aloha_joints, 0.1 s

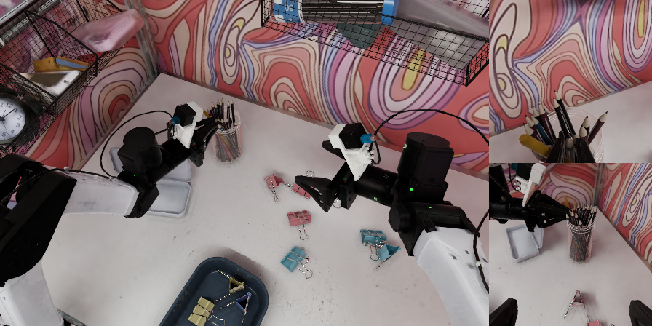R joints 18 120 95 -8 -55 -27, 476 -8 216, 22 92 -32, 97 -24 -2, 93. L joints -1 114 49 63 20 8, 515 237 166, 93 -36 -3, -36 -93 -11, 9. Camera 135 -10 722, 48 21 -85, 40 -92 0
[-0.022, 1.996, 0.854, 1.100, 0.345, 0.137, 0.10, 0.319, 2.100, 1.658, -0.140, -0.952, -0.467, 1.00]

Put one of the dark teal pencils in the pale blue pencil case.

[-0.031, 2.009, 0.875, 1.085, 0.333, 0.136, 0.09, 0.319, 2.100, 1.658, -0.140, -0.952, -0.467, 1.00]
